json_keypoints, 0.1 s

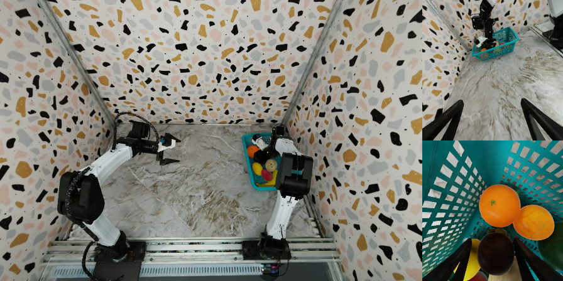R 451 -351 54, 31 24 -92, 54 -84 -3, 69. L 371 81 222, 13 -90 -41, -95 0 -32, 93. Camera -118 -58 899, 63 -2 -78, -1 -100 1
{"right": {"points": [413.3, -379.7, 164.3, 426.8, -314.0, 55.4, 474.5, -388.6, 52.3]}, "left": {"points": [355.2, 189.3, 271.8, 317.6, 81.4, 204.7, 424.6, 80.9, 240.3]}}

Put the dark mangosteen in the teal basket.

{"right": {"points": [398.9, -389.4, 201.8, 411.1, -322.1, 93.2, 460.0, -398.8, 89.3]}, "left": {"points": [355.1, 189.3, 271.9, 317.1, 81.3, 204.6, 425.0, 80.8, 240.5]}}
